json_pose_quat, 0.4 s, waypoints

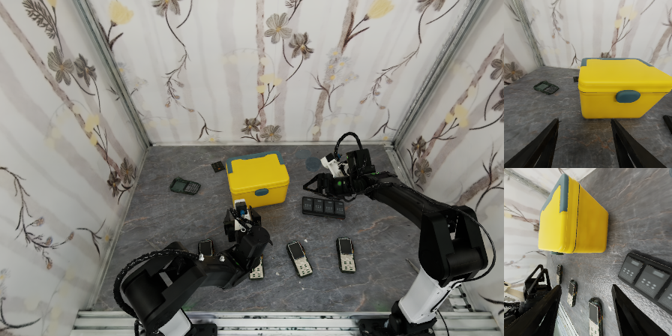R 409 -115 150, 31 73 -61, 18 -68 -71, 68. L 337 134 138, 97 16 -21, 16 -99 -1, 70. Camera -100 94 904, 63 0 -78, -2 -100 -2
{"right": {"position": [0.409, -0.115, 0.150], "rotation": [0.400, -0.898, -0.020, -0.182], "gripper": 0.068}, "left": {"position": [0.337, 0.134, 0.138], "rotation": [0.054, -0.775, -0.060, -0.627], "gripper": 0.070}}

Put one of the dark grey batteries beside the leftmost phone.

{"right": {"position": [0.418, -0.118, 0.128], "rotation": [0.346, -0.870, -0.276, -0.218]}, "left": {"position": [0.315, 0.228, 0.144], "rotation": [0.052, -0.824, -0.077, -0.559]}}
